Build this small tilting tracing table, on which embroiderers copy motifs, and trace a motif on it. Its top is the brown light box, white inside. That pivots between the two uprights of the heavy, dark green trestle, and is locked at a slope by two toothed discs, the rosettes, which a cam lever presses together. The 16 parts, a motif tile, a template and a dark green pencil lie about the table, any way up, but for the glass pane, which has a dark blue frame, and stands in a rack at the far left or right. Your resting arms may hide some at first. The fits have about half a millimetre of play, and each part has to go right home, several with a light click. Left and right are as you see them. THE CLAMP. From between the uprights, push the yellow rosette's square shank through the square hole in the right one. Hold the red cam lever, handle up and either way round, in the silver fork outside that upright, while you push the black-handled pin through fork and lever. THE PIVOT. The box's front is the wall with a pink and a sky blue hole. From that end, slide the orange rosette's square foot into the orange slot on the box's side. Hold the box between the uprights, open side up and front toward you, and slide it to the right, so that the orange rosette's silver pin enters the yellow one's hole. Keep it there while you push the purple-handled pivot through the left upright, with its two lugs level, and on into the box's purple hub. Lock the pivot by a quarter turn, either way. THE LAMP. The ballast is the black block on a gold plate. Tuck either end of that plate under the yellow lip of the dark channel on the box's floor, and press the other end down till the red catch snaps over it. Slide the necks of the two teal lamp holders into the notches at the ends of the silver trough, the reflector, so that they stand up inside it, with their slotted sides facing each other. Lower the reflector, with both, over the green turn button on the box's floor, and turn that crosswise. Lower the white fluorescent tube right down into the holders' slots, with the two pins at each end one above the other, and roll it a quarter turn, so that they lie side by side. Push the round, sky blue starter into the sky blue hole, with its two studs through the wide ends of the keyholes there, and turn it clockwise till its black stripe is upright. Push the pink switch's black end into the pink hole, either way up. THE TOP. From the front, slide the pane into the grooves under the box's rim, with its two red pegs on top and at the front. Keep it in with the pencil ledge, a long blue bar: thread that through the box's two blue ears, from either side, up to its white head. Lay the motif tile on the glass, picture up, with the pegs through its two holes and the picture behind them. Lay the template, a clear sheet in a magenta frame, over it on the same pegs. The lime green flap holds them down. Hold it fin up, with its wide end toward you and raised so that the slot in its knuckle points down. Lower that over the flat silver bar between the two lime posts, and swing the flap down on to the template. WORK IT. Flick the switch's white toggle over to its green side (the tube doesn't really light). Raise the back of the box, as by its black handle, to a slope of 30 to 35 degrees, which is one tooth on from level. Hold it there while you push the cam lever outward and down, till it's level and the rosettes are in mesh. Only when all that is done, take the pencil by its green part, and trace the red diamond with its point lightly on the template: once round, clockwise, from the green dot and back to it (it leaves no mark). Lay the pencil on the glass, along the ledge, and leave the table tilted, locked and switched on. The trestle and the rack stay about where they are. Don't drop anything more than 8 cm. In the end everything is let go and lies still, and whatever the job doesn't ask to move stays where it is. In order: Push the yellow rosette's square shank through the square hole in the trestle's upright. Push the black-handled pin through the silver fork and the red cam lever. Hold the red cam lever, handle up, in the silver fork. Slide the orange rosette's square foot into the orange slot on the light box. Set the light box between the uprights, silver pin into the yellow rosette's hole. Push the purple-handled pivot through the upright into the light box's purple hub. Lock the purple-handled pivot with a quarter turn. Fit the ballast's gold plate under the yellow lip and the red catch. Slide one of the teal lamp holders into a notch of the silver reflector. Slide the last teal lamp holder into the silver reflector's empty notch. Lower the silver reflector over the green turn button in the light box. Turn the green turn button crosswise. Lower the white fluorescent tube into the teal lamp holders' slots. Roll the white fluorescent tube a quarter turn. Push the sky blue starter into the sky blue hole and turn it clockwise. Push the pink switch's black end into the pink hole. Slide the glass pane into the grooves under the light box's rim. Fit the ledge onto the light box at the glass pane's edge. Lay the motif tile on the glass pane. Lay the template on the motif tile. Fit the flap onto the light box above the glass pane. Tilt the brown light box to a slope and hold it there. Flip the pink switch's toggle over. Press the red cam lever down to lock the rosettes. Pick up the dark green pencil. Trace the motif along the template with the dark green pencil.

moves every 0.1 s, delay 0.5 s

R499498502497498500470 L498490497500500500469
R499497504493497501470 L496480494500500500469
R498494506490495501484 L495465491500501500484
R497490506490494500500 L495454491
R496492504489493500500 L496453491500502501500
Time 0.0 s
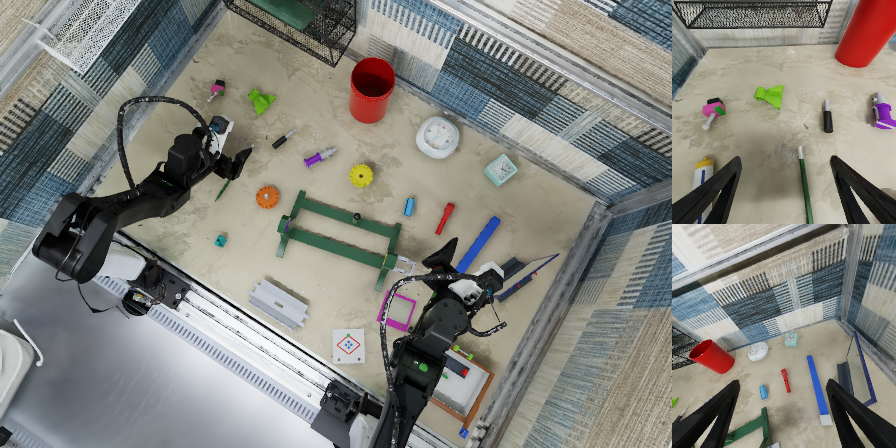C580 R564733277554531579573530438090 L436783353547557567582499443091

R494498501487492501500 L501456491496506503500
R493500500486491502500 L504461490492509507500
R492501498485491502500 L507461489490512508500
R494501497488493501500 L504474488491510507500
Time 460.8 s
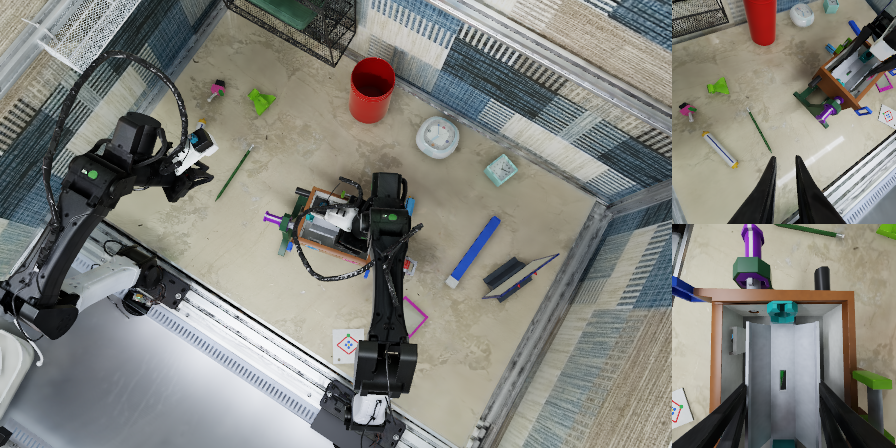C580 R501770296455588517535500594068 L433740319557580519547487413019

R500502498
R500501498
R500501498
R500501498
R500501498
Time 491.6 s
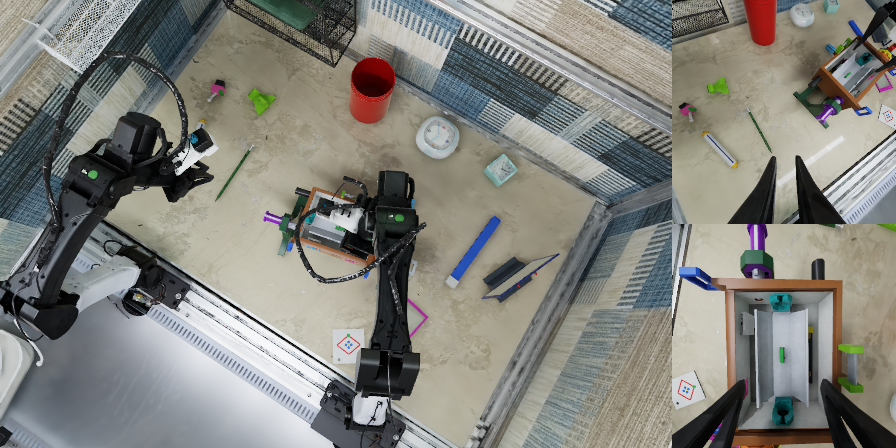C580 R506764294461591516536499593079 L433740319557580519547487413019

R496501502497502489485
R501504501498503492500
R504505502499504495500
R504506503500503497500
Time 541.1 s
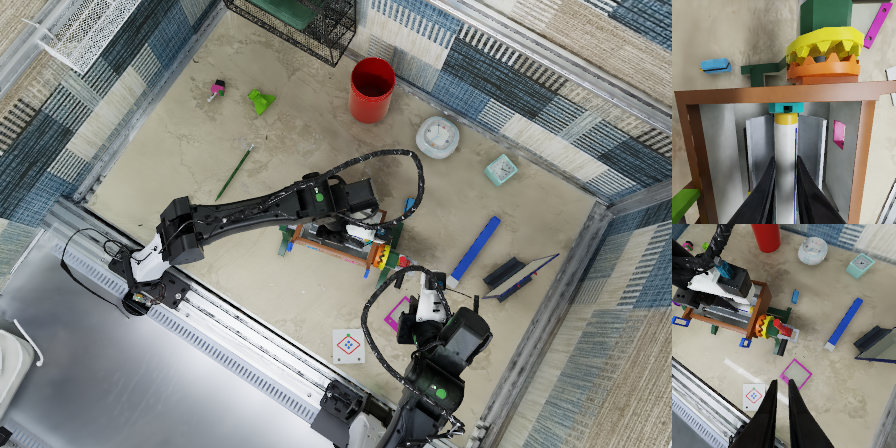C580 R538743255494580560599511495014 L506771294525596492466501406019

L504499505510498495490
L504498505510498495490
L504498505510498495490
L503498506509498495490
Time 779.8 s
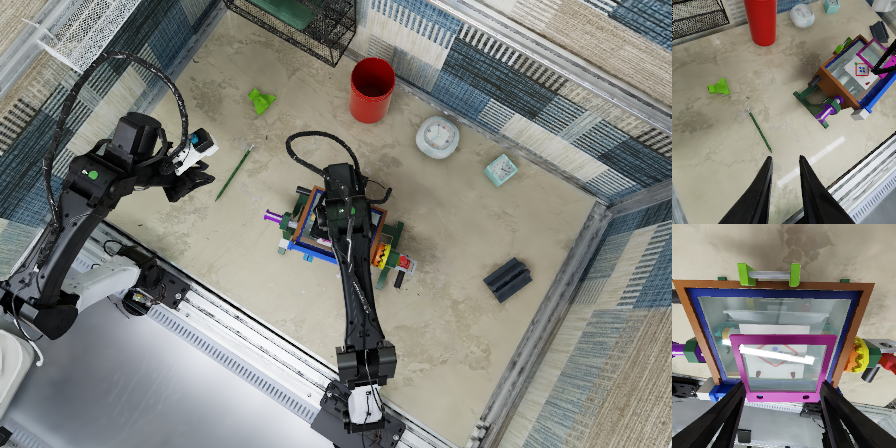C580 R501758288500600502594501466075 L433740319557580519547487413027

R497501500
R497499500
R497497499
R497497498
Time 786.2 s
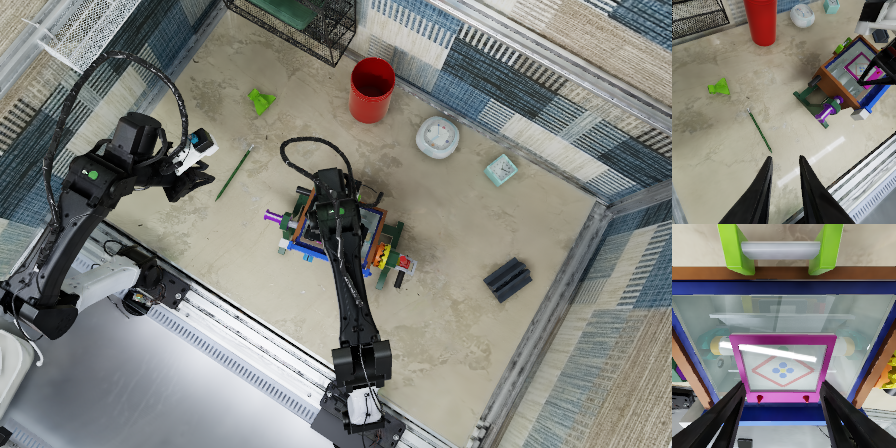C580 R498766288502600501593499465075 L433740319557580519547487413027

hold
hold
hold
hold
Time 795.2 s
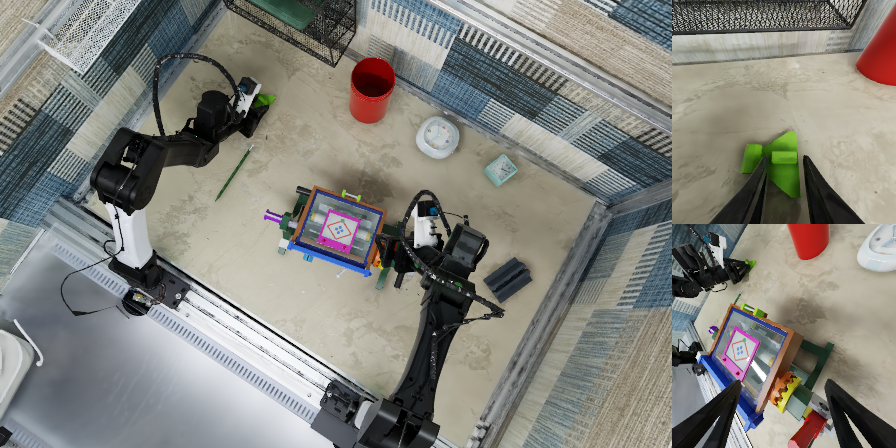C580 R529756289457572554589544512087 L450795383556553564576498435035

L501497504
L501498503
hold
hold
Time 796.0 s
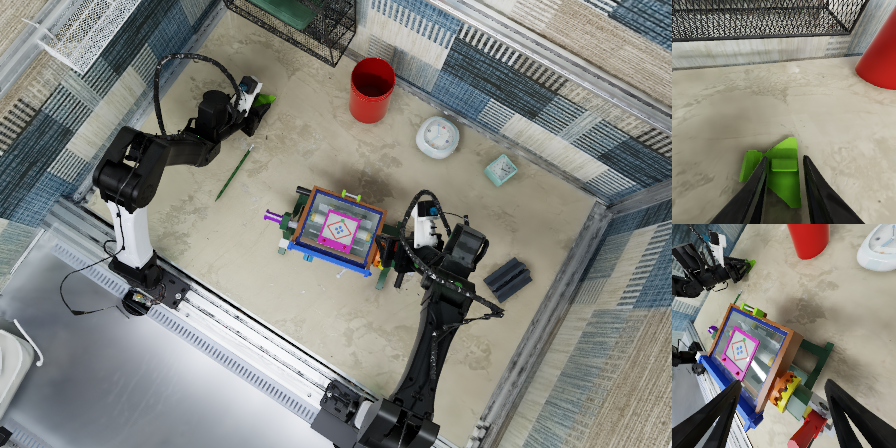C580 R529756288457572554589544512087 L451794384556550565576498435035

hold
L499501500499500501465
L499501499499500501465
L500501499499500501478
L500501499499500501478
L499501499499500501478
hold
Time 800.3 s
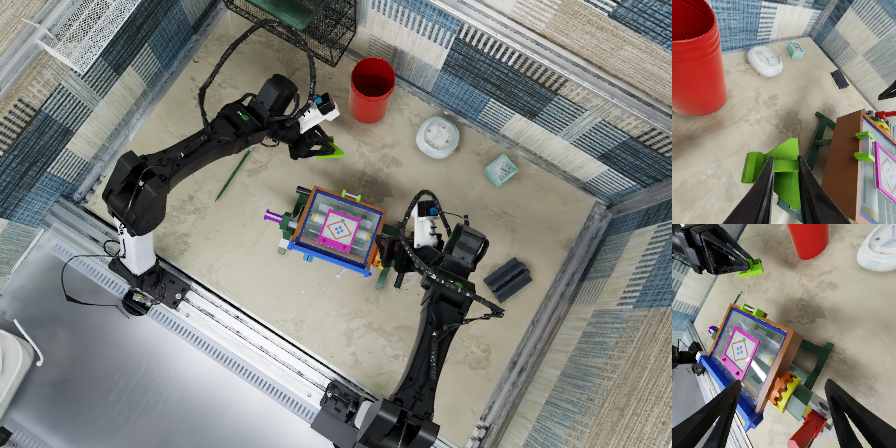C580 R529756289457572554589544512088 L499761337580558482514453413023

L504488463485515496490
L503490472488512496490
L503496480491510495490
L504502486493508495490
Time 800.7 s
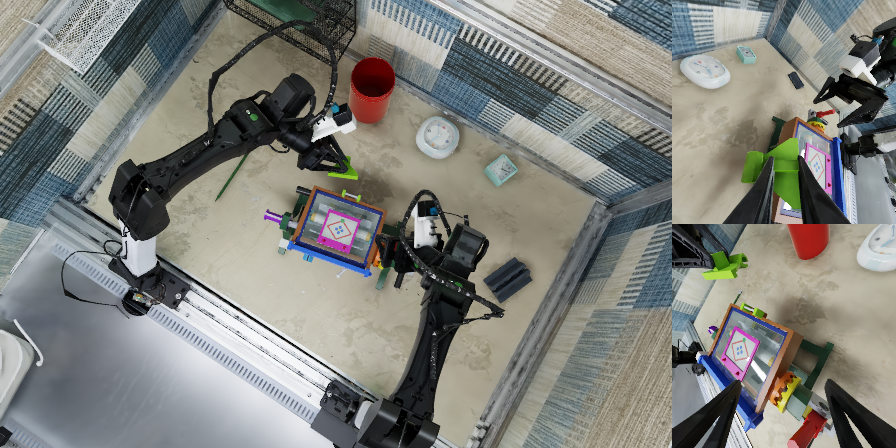C580 R529756289457572554589544512088 L505744321577547458492441420023

L504507490494507495490
L504510491495506496490
L504511493496505496490
L504513494497504496490
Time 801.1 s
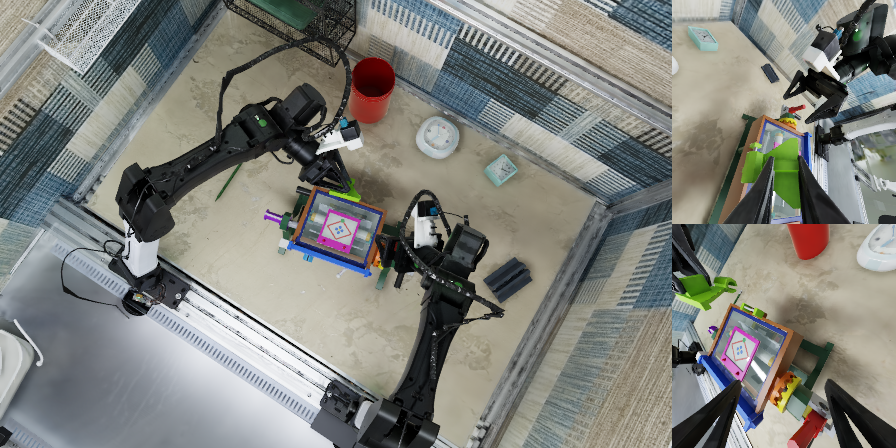C580 R529756289457572554589544512088 L505742311572542444484432428023

L505513496497504495490
L505512497498504495490
L505507498498503495490
L505506498498503495490
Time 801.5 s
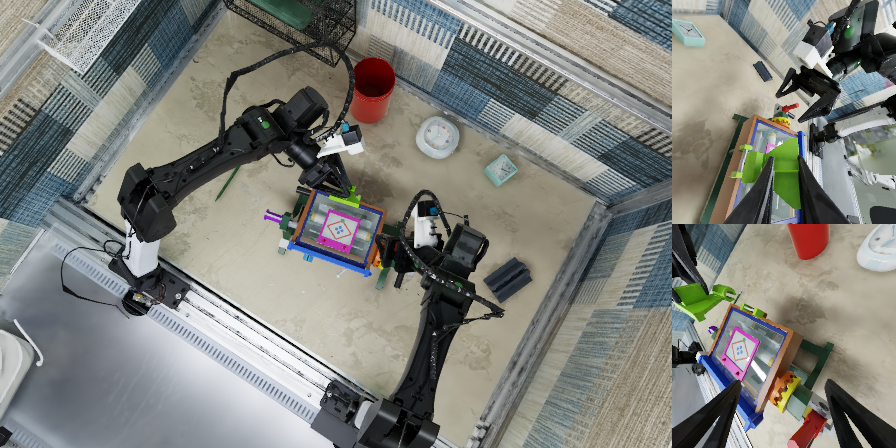C580 R529756289457572554589544512088 L505743309570540441482430431023

L504505498498503496490
L504503498498503496490
L504503498497503496490
L504503498497503496490
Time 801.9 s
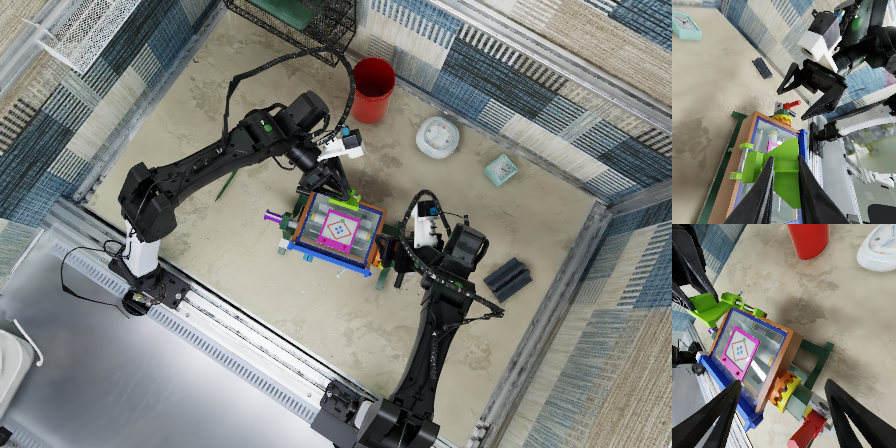C580 R529756289457572554589544512088 L505745308570539441481430431023

L504503498498503496490
L502503498498502498490
L501501498
hold
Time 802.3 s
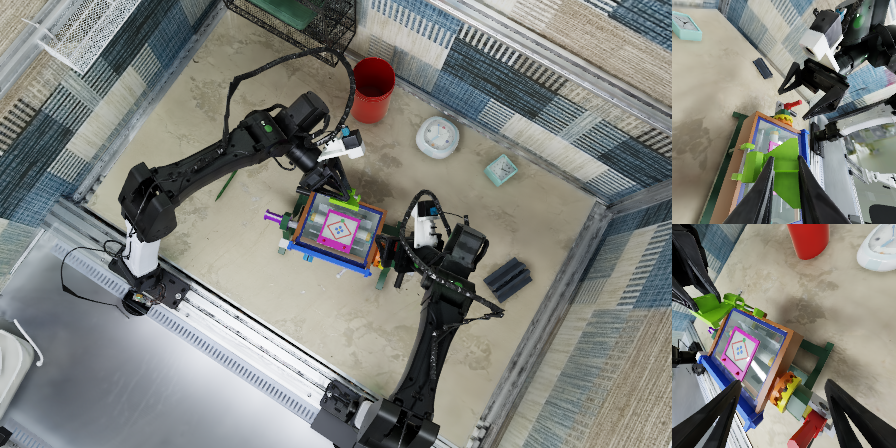C580 R529756289457572554589544512088 L505746308570539440481430431023

hold
hold
hold
hold
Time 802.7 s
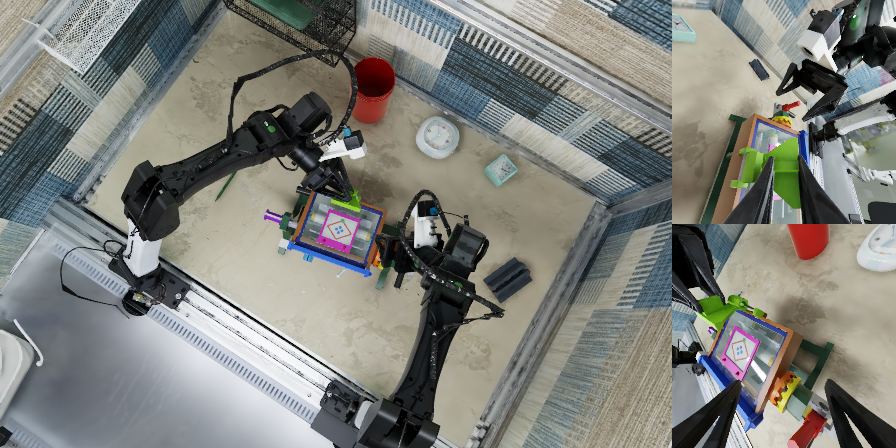C580 R529756289457572554589544512088 L506747308570535438477429434023

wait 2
L500502501
L500504501
L500506501
L501508501
L501506502
L501503502
L501502502
L501501502
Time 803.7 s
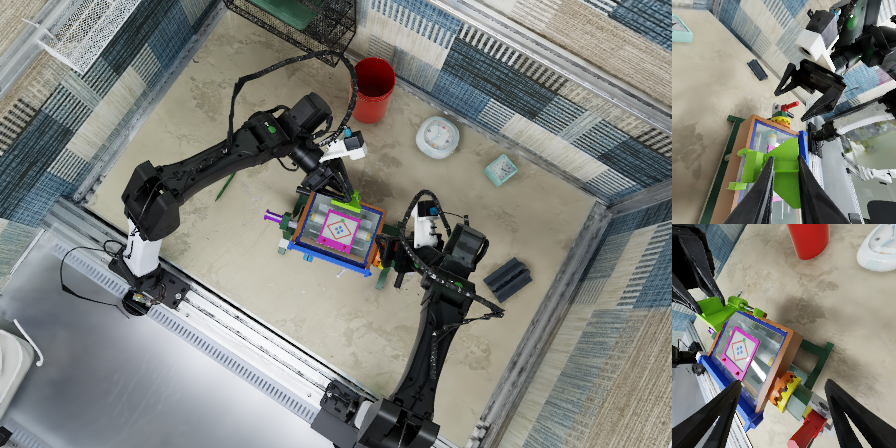C580 R529756289457572554589544512088 L506747308570535437476429434023

L501501501
hold
hold
hold
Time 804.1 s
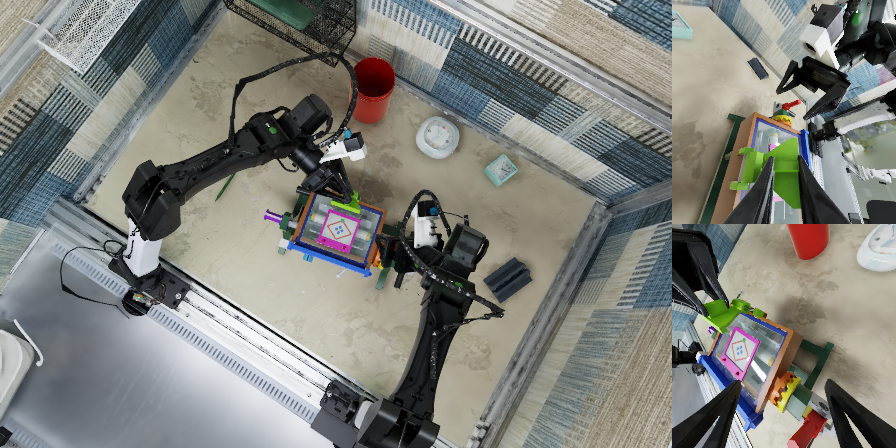C580 R529756289457572554589544512088 L506748308570535437477429434023

hold
hold
hold
hold
hold
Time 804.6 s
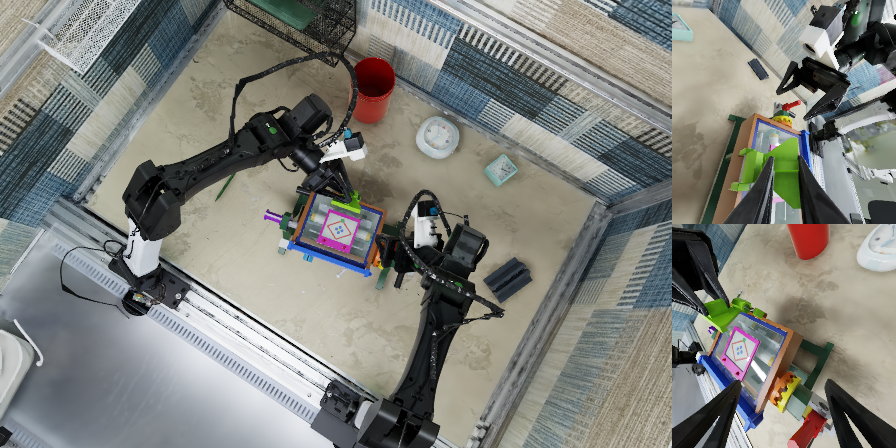C580 R529756289457572554589544512088 L507748308570535437476429434023

L500502501
L501502502
L500504502
L500504501
L500503501
L500502501
L501502501
L500503501
L500504501
L500504501
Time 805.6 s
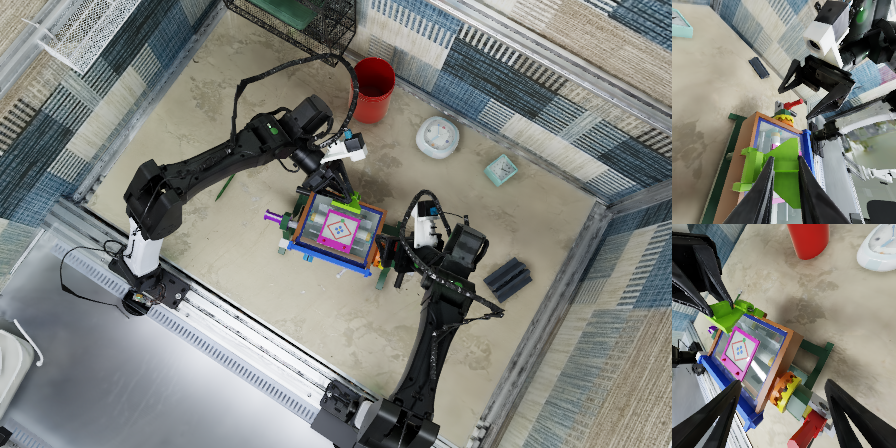C580 R529756289457572554589544512088 L507750308570535437477428434023

L500503500
L500502500
hold
hold
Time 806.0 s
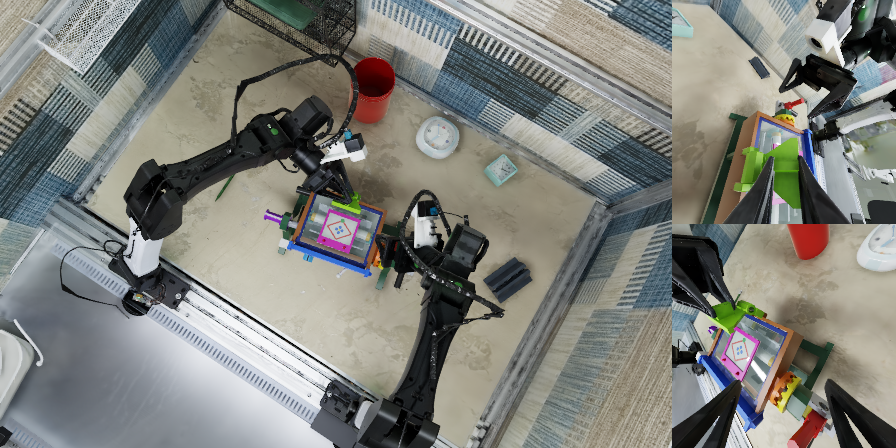C580 R529756289457572554589544511088 L507751308570535437476429434023

hold
hold
hold
hold
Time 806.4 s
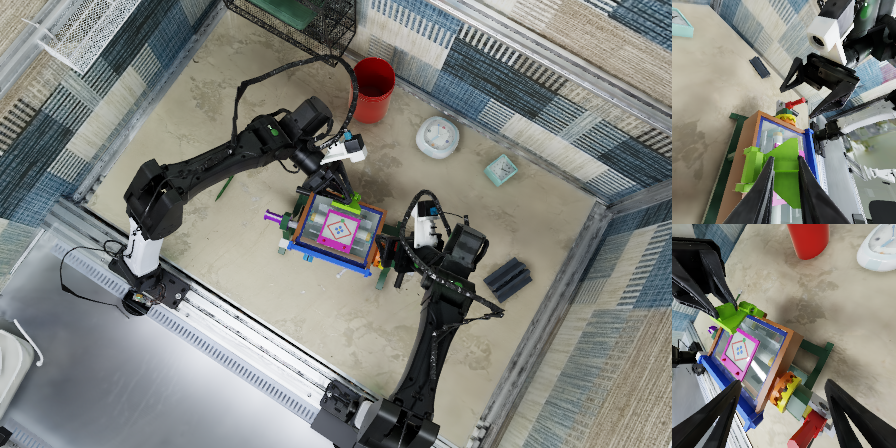C580 R529756289457572554589544511088 L507752308570535437476429434023

hold
L500502501
L500503501
L500504501
L500505500
L500505500
L500505500
L500503500
L500502500
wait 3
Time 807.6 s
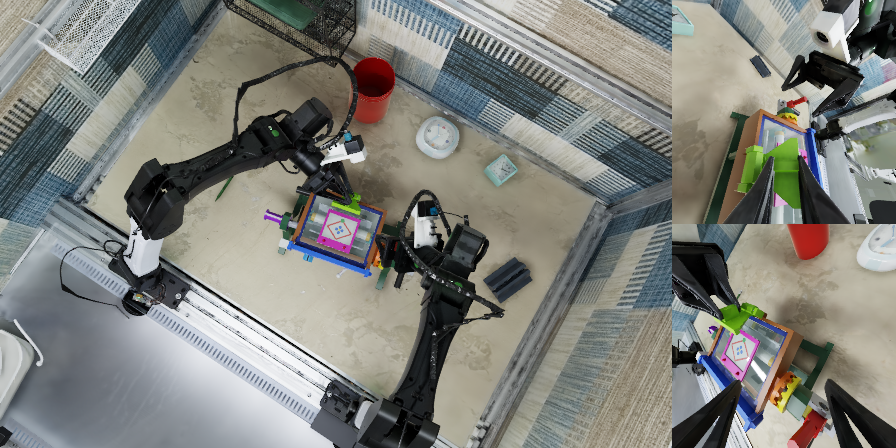C580 R529756289457572554589544511088 L507753308570535437476429434023

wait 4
L500502500504500499490
L500502500507500498490
L500502500509500497490
L500502500511499497490
L500503500512498497490
L500502500513498498490
L500502500513498498490
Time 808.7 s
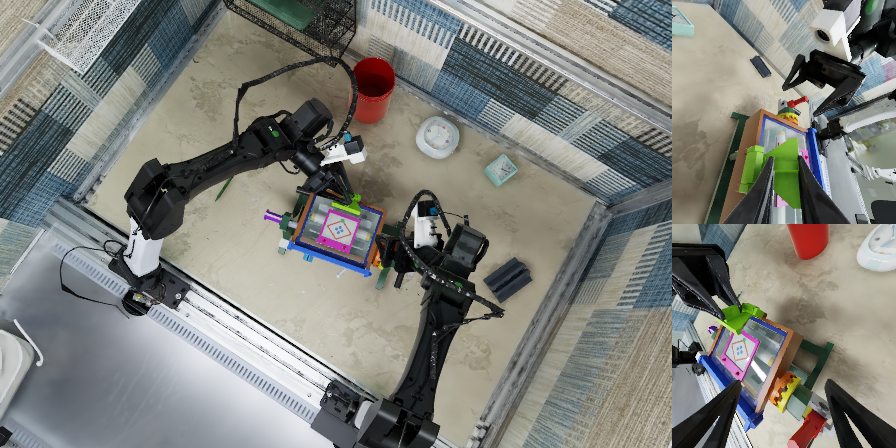C580 R529756289457572554589544511088 L507753308570535437475430433023

L500502499513498499490
L500503499514497498490
L500503500514497498490
L501502500513497498490
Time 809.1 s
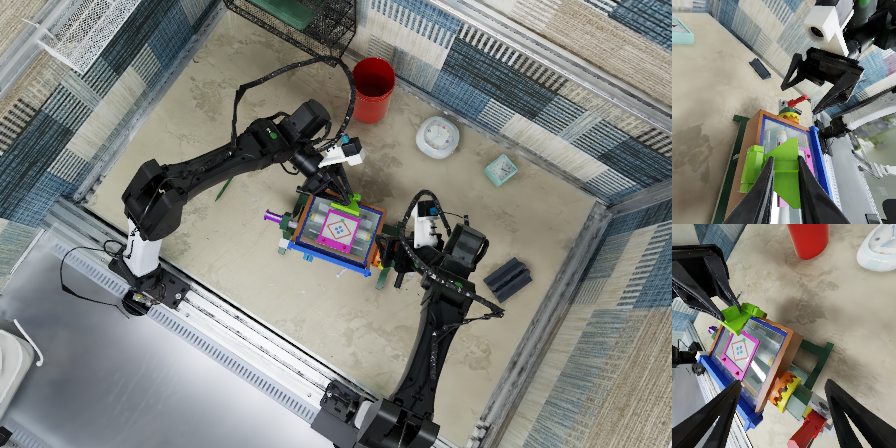C580 R529756289457572554589544511088 L506753308571535439471435430023

L501502501513497499490
L501502500513497499490
L501502500513497498490
L501502500513497498490
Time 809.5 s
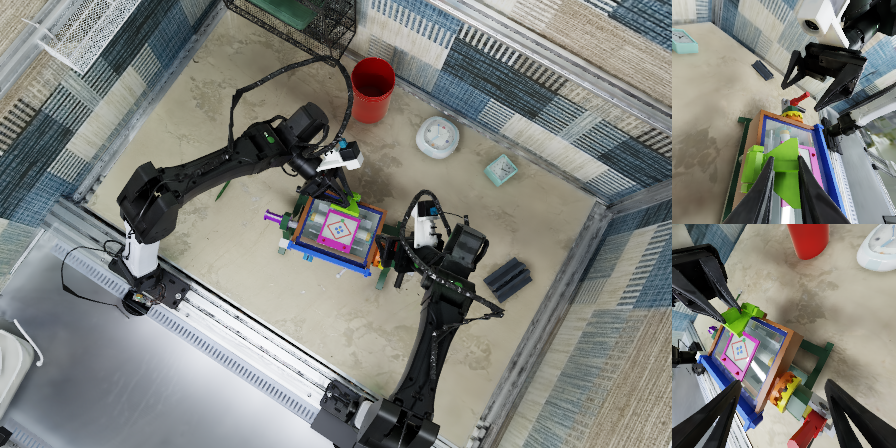C580 R529756289457572554589544511088 L506754307572538442469442424023

L501502501513497498490
L501502501513497498490
L501502501513497498490
L501502501513497498490
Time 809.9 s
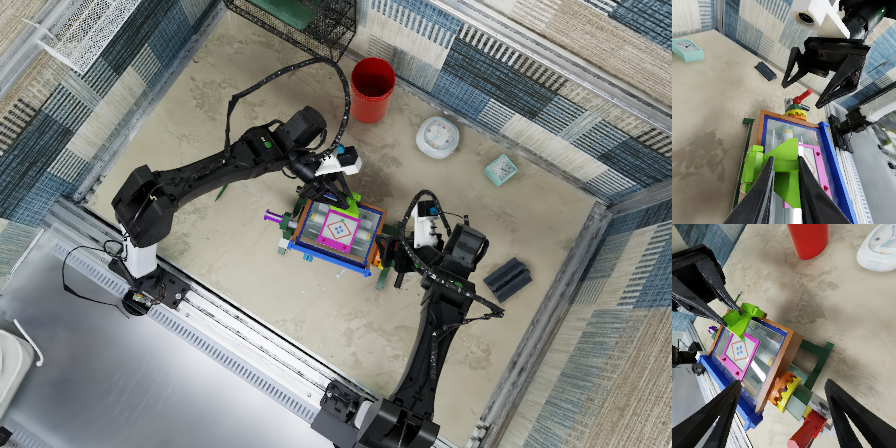C580 R529756289457572554589544511088 L506754306573541445468450420023

L501502501513497498490
L501502502513497498490
L501502502513497498490
L501502502513497498490
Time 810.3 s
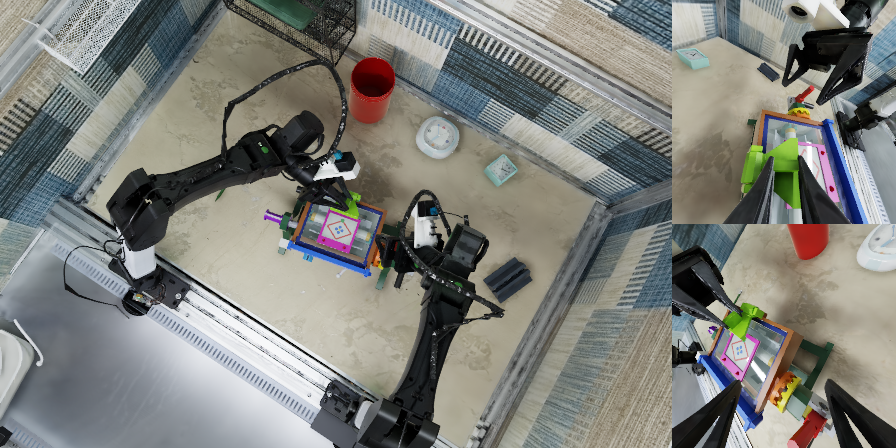C580 R529756289457572554589544511088 L506755306575543449466458416023

L501502502513497498490
L501501502512497498490
L501501502512496498490
L501501502512496498490
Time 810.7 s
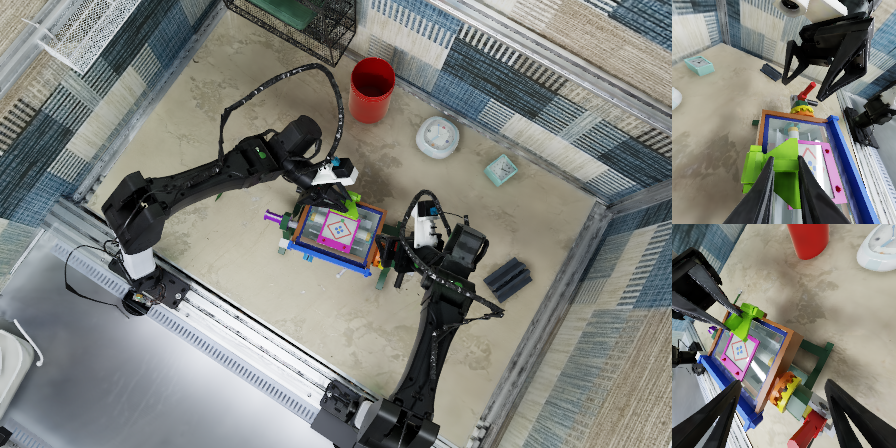C580 R529756289457572554589544511088 L505756305576545453465468412023

L501501502512496497490
L501501502512497498490
L501501502511497498490
L500502501510497498490
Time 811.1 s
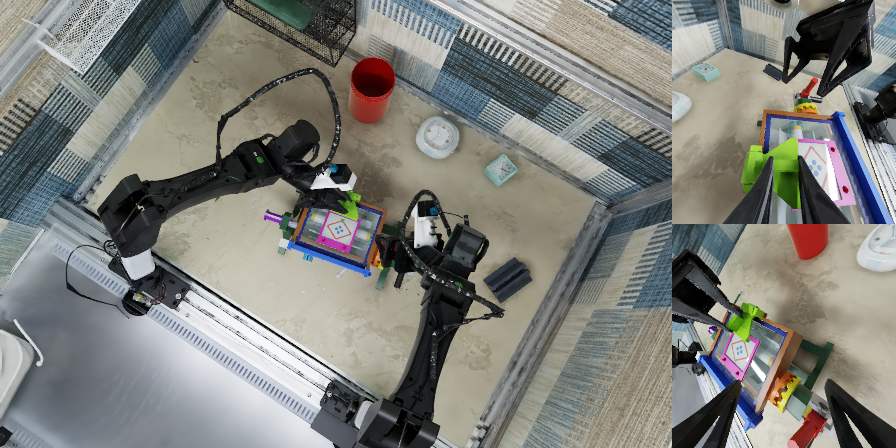C580 R529756289457572554589544511088 L505756305578547458464477409023

L499502500509497499490
L500501500507497500490
L500501501504497501490
L500500501503497501490
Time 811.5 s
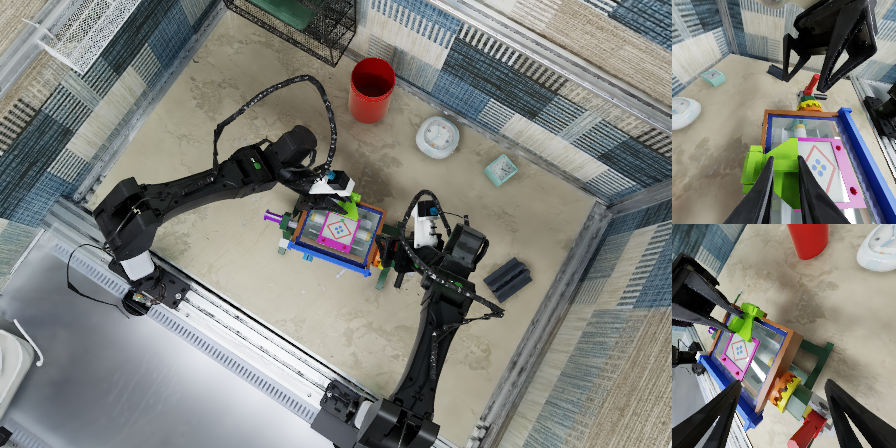C580 R529756289457572554589544511088 L505757304579548462464486408023

L500500500503497501490
L500500500502497501490
hold
hold
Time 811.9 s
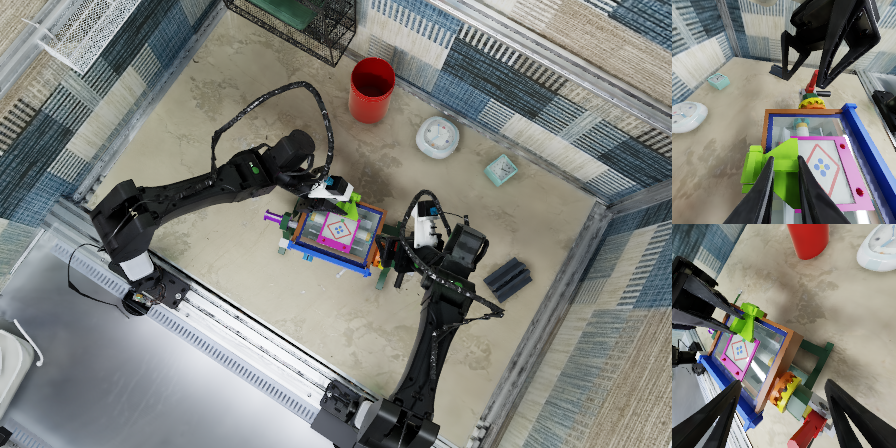C580 R529756289457572554589544511088 L505758304580548465464493407023

hold
hold
hold
hold
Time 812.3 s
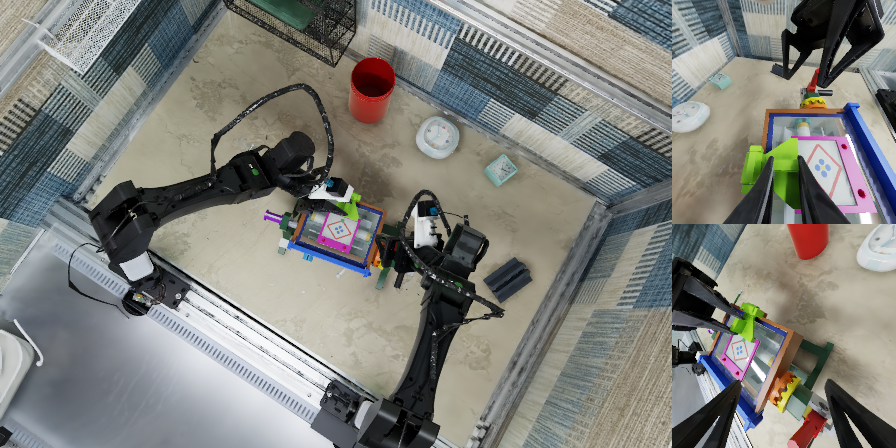C580 R529756289457572554589544511088 L505758304581549467465495406023

L499499501500500500514
L499500501500500500510
L499499501500500500509
L500496500
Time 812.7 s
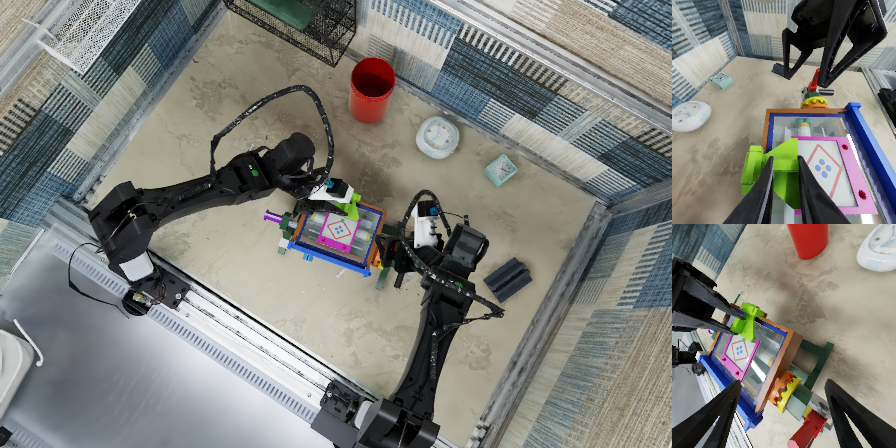C580 R529756289457572554589544511088 L505758304581550468466495406023

L500496500
L500495499
L500496499
L500496499
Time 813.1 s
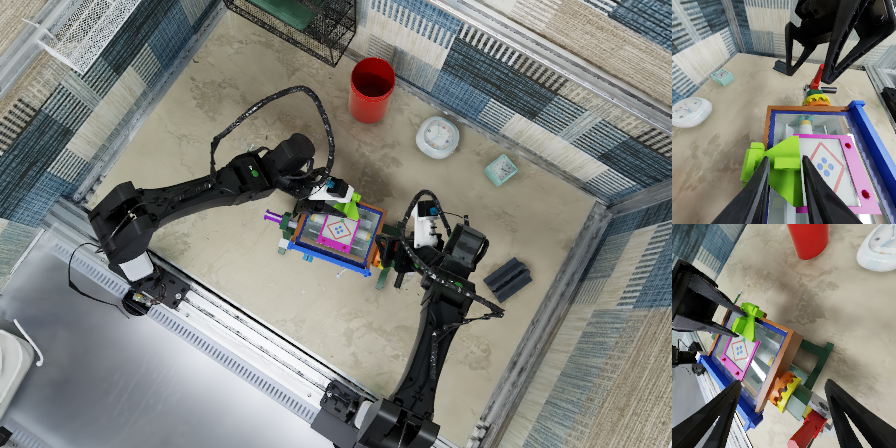C580 R529756289457572554589544511088 L505759304580551470467495406033

L500496499
L501496498
L501496498
L501496498
L501496499
L501496500
L501496501
L501496501
L501497500
L501497500
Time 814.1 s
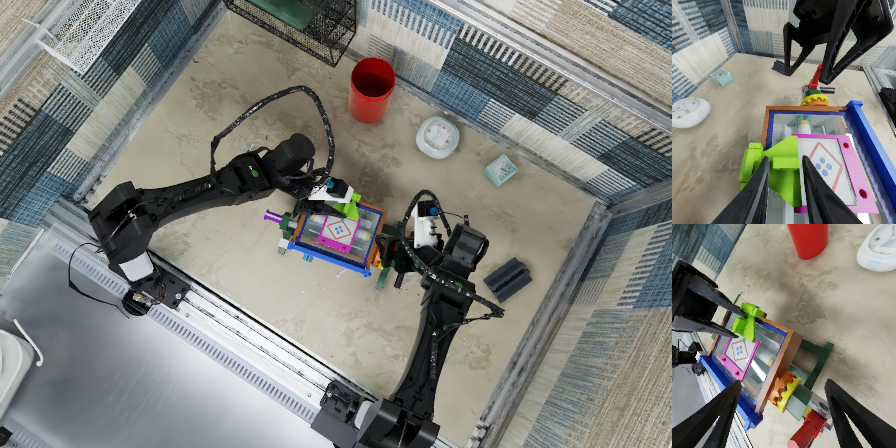C580 R529756289457572554589544511088 L505759304580551468467494406033

L501497501
L501497501
L501497501
L501497501
L501497501
L501497500
hold
L501498501
R500500500500500500460 L496496503
R500500500500500500460 L492494504
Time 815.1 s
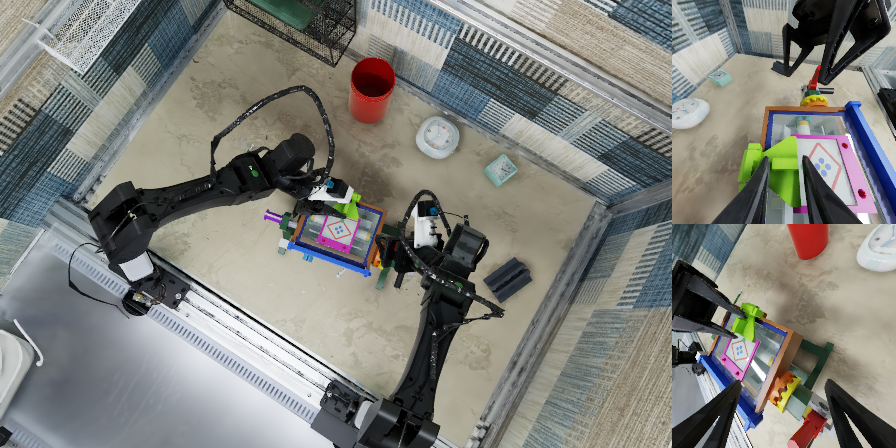C580 R529756289457572554589544511088 L505759304580550468466494406033

R497486501499500500460 L489493503
R494471501498500499460 L486494505
R493459502497500499462 L485497505
R479465497493501497483 L479501508499500504500
R467479491488503497500 L473503510499500505500
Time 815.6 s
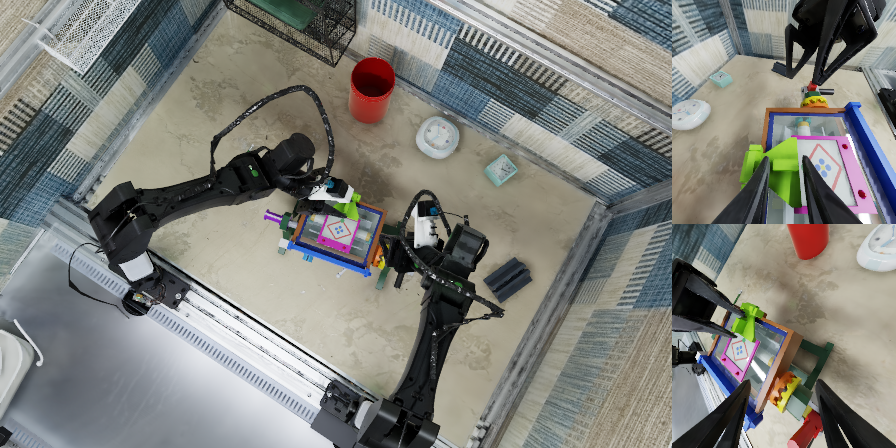C580 R529756289457572554589544511058 L505758304581550468466495406033

R460490486484504496500 L470503512499500506500
R460496482485507494500 L466509514501499508500
R463497482488510491500 L463516515502499511500
R464501480490511490500 L460521517504499513500
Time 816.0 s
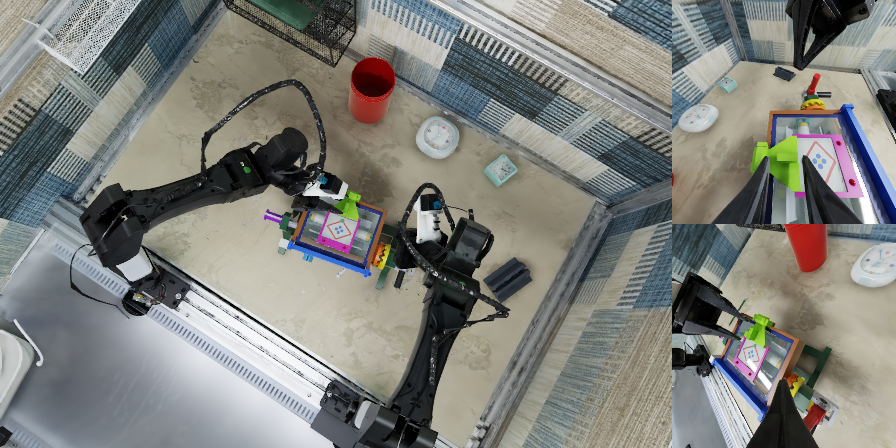C580 R529745291459572556590542512000 L502753305582549469466498406033

R479501484493510492500 L470520511502500511500
R483508483494512491500 L470522509503500512500
R481514482495514489500 L469524510504500513500
R475517480495514487500 L464525513505500514500
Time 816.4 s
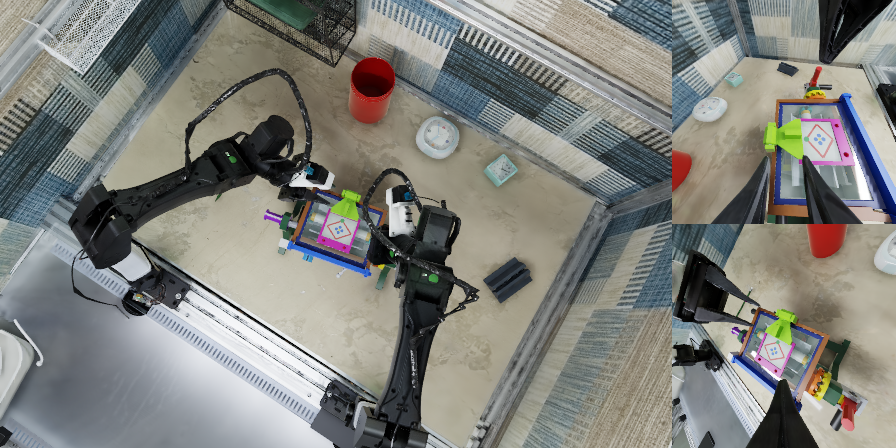C580 R513742288462581545592539506000 L494752311581552472468499405033

R474517480499515485500 L469531512505500514500
R483518483503519483500 L475536506504501514500
R494516487504519485500 L483534501502501512500
R500518488507520484500 L486530499500500511500
